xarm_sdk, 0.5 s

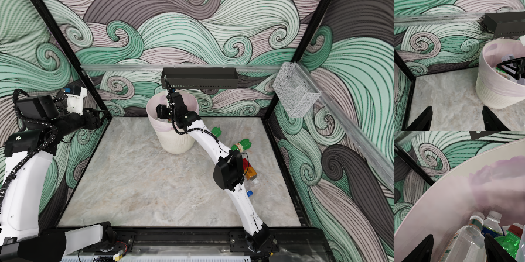R 537 112 271, 70 60 -39, 44 -79 -43, 62. L 383 323 395, 90 -19 -40, -20 -98 1, 64. Camera -59 -63 801, 65 0 -76, 0 -100 0
right.set_servo_cartesian([536.8, 112.5, 270.7, -132.4, -54.3, -12.7])
right.set_gripper_position(557)
left.set_servo_cartesian([382.8, 323.2, 395.2, 178.9, -66.5, -10.5])
left.set_gripper_position(578)

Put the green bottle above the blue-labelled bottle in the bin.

right.set_servo_cartesian([531.5, 84.4, 337.2, -123.9, -56.8, -22.9])
right.set_gripper_position(556)
left.set_servo_cartesian([382.9, 323.2, 395.3, 178.9, -66.6, -10.5])
left.set_gripper_position(586)
